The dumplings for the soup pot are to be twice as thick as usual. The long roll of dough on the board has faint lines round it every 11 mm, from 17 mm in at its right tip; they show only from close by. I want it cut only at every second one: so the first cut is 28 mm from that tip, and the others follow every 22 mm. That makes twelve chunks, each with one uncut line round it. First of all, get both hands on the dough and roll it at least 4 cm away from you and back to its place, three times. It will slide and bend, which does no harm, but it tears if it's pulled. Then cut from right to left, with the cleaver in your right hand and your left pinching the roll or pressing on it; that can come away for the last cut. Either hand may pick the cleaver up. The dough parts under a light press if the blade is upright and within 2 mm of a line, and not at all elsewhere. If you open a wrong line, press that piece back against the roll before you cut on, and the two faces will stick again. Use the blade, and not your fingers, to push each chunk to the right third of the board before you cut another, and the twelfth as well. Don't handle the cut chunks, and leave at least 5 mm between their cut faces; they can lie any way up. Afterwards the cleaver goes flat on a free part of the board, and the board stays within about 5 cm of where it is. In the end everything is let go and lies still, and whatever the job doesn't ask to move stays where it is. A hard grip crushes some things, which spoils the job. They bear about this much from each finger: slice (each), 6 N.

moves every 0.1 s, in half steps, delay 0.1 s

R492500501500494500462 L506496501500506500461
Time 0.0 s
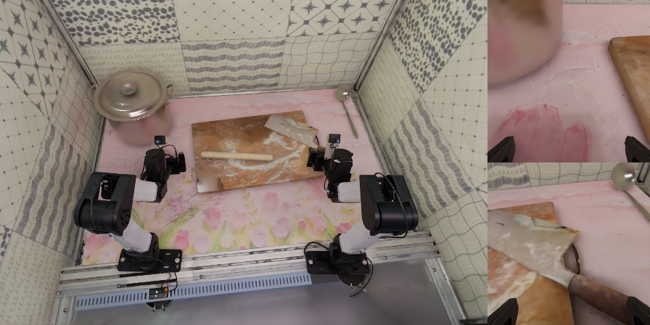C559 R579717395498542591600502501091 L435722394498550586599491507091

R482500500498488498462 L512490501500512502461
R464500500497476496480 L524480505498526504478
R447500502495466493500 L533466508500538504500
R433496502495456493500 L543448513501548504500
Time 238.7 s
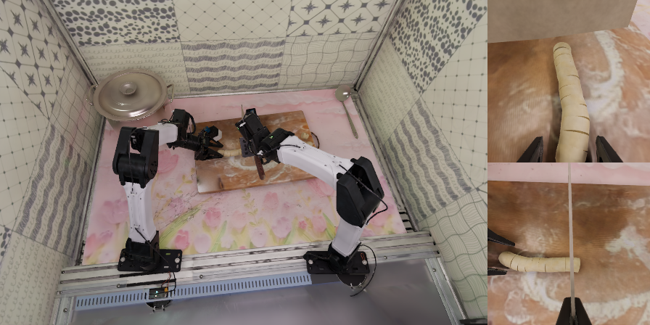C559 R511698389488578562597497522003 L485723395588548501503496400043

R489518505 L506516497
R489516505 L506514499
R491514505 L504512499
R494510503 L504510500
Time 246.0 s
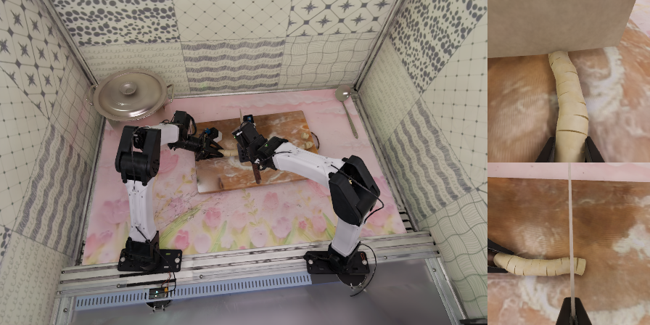C559 R509704389489575565598496521003 L485725395588547499502494400023

R500530498492496501498
R500532498492496501498
R500532498492496501498
R500504498492496501498
R500478498492496501498
R500474498492496501498
R500470496494496501498
R500474496
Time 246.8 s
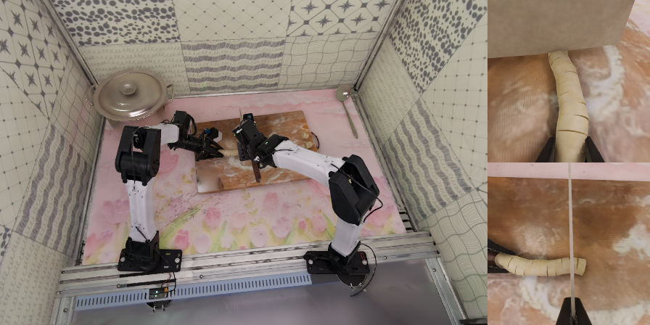C559 R509703390488577563598497522003 L485725395588547499502494400023

R504476497
R504476499
R504476499
R504476499
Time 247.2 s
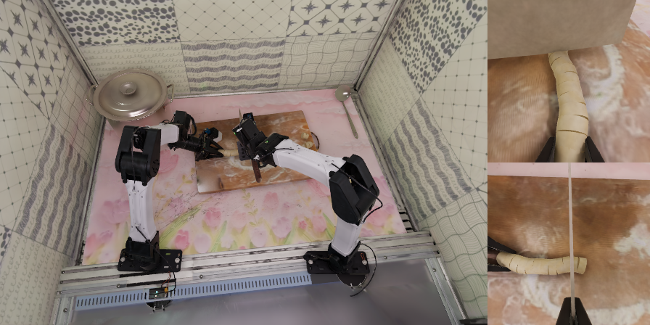C559 R509703389488577562597498522003 L485725395588547499502494400023

R506476501
R506478501
R504478502
R500480502
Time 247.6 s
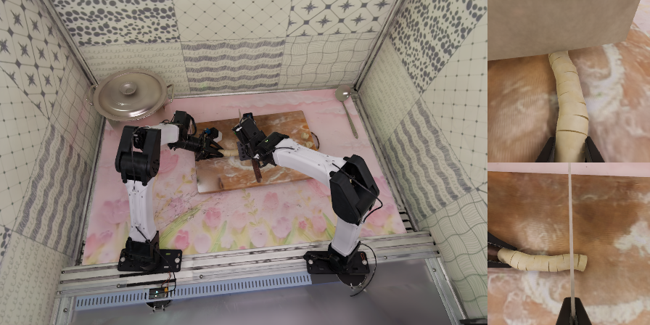C559 R509703388488578561597497523003 L485725395588547499502494400023

R500480502
R500482504
R500484502
R500484502
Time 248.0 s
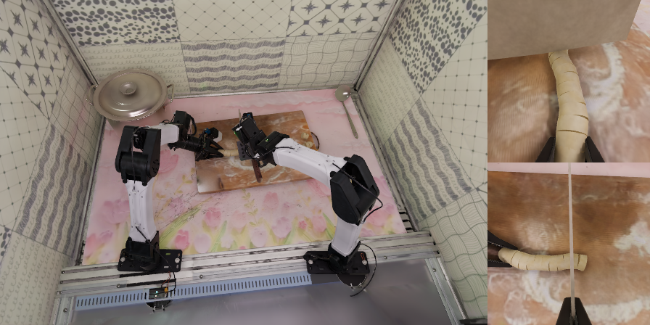C559 R509702389487578561597497523003 L485725395588547499502494400023

R500488502
R500492504
hold
hold
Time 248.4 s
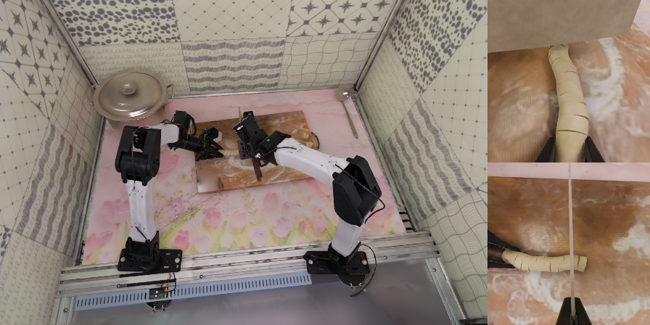C559 R509700389487577562597498523003 L485725395588547499502494400023

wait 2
R500508502
R502514502
R502518502
R504524500
R506530497
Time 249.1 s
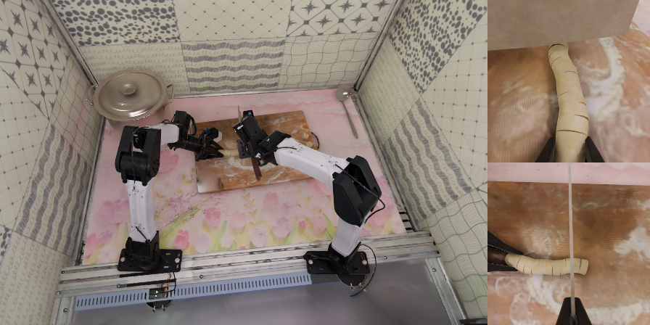C559 R508699389485576563597499523003 L485725395588547499502494400023

R509536495
R509538493497502496498
R509534495497502496498
R509530495497502496498
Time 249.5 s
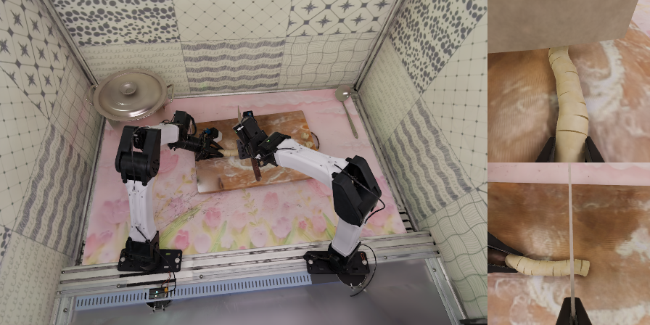C559 R508701389485576563597500523003 L485725395588547499502494400023

R509530495497502496498
R509530495495502495498
R511530495495502493498
R509528495495502493498
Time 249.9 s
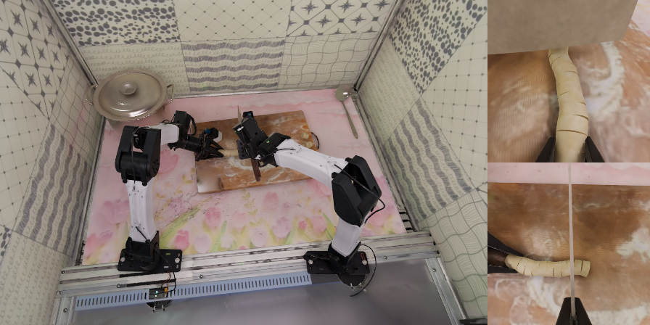C559 R508701389485576563597500523003 L485725395588547499502494400023

R509524495497502496498
R506520497
R504514500
R502508502
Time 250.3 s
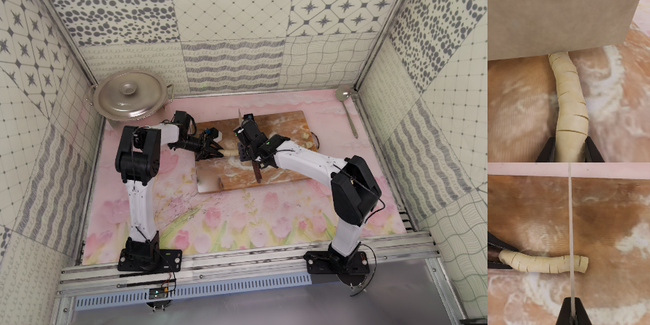C559 R509703389486577563597499523003 L485725395588547499502494400023

R502506502
R502506500
R502504500
R500504500
hold
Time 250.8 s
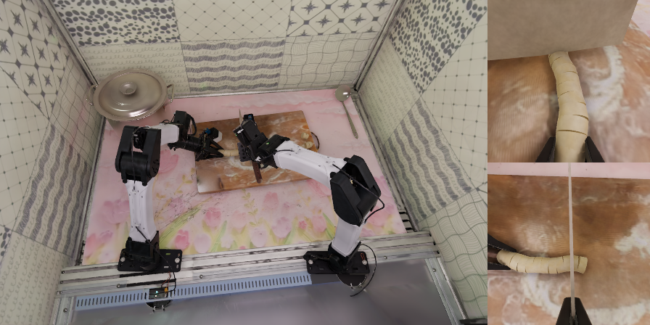C559 R509704389487577563597498523003 L485725395588547499502494400023

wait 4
R498504498
R498506498
R498510498
R500512498
R500516498
R500520498
R502524498
R502528498
